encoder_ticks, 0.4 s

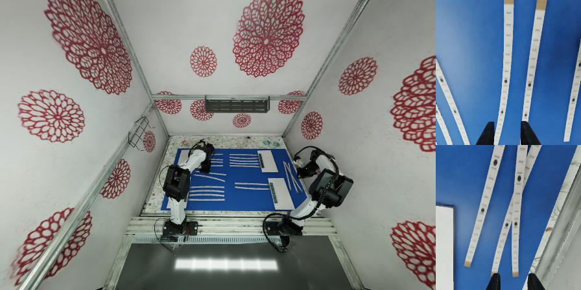R joints -33 108 84 -67 -1 -44, 296 -495 83, 2 0 -100, 19 -98 0, 23. L joints -21 112 88 -67 0 -106, 337 168 79, 0 0 -100, 99 -11 0, 23. Camera -94 83 881, 65 0 -76, 0 -100 0
1674,3282,3007,1291,2041,1551,23,1804,3325,3051,1285,2053,845,23

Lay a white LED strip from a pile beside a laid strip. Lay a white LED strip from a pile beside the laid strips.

1674,3290,3008,1295,2052,1560,23,1804,3325,3051,1284,2049,845,23
